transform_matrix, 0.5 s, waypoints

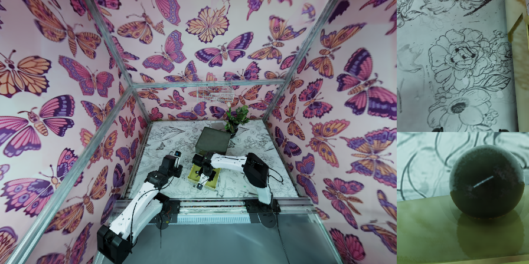R 162 33 25, -13 5 -99, 48 88 -1, 35. L 213 215 122, 59 -24 -77, -37 -93 0, 38. Camera -113 69 877, 63 1 -77, -1 -100 -3
right matrix: -0.866 0.483 -0.127 0.162 0.481 0.875 0.053 0.033 0.137 -0.015 -0.990 0.025; gripper: 0.035
left matrix: 0.718 -0.371 0.588 0.213 -0.286 -0.929 -0.236 0.215 0.634 0.001 -0.773 0.122; gripper: 0.038

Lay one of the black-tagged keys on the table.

right matrix: -0.867 0.484 -0.121 0.162 0.480 0.875 0.064 0.031 0.137 -0.003 -0.991 0.014; gripper: 0.030
left matrix: 0.718 -0.371 0.588 0.213 -0.286 -0.929 -0.236 0.214 0.634 0.001 -0.773 0.123; gripper: 0.037
